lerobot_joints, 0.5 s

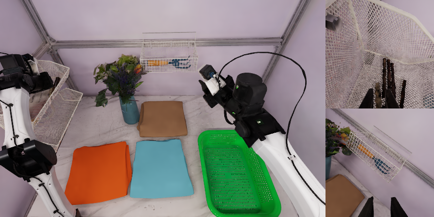R joints 17 78 83 -11 -8 -31, 417 -147 422, 90 43 -12, 43 -76 49, 21. L joints 25 125 147 -58 13 -1, 529 519 326, 79 15 -60, 29 -95 14, 16. Camera -51 -23 807, 66 4 -75, 2 -100 -3
{"right_j1.pos": 16.9, "right_j2.pos": 78.1, "right_j3.pos": 82.7, "right_j4.pos": -11.1, "right_j5.pos": -8.3, "right_j6.pos": -30.7, "right_grip.pos": 22, "left_j1.pos": 25.5, "left_j2.pos": 125.2, "left_j3.pos": 146.8, "left_j4.pos": -58.5, "left_j5.pos": 12.6, "left_j6.pos": -1.4, "left_grip.pos": 17}

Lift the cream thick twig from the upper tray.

{"right_j1.pos": 16.9, "right_j2.pos": 78.1, "right_j3.pos": 82.7, "right_j4.pos": -11.1, "right_j5.pos": -8.3, "right_j6.pos": -30.7, "right_grip.pos": 22, "left_j1.pos": 25.4, "left_j2.pos": 124.3, "left_j3.pos": 142.3, "left_j4.pos": -56.1, "left_j5.pos": 12.5, "left_j6.pos": -1.2, "left_grip.pos": 16}
